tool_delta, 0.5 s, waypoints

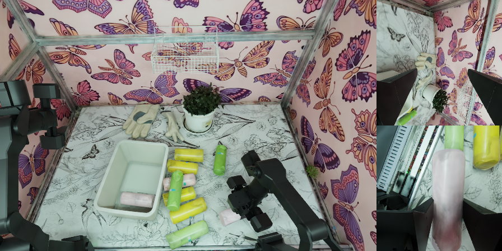R 166 784 251, -29 94 -19, -38 7 92, 34. L -400 508 472, 0 62 78, 2 -78 62, 86. Camera 883, -1 77 63, 100 1 0

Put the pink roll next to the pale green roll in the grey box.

R593651445483502520494 L500500500
